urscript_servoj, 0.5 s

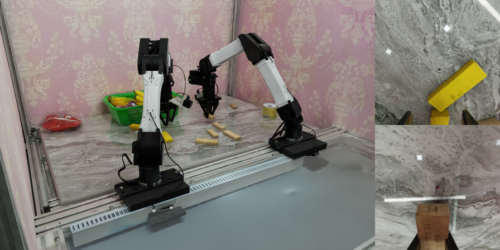R joints 21 124 95 -63 0 23, 376 -163 41, -4 -2 -100, -5 -100 2, 24. L joints -32 126 106 -74 6 110, 336 72 70, -12 -5 -99, -62 79 3, 48. Camera -706 584 492, 81 -47 -36, -50 -86 -1
servoj([0.3596, 2.1646, 1.6637, -1.0959, -0.0029, 0.3970]) # right
rq_move(191) # right
servoj([-0.5529, 2.2046, 1.8446, -1.2831, 0.1112, 1.9272]) # left
rq_move(126) # left

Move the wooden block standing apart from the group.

servoj([0.3564, 2.1379, 1.6368, -1.0581, -0.0040, 0.3568]) # right
rq_move(224) # right
servoj([-0.5222, 2.2312, 1.8802, -1.2478, -0.0934, 1.9939]) # left
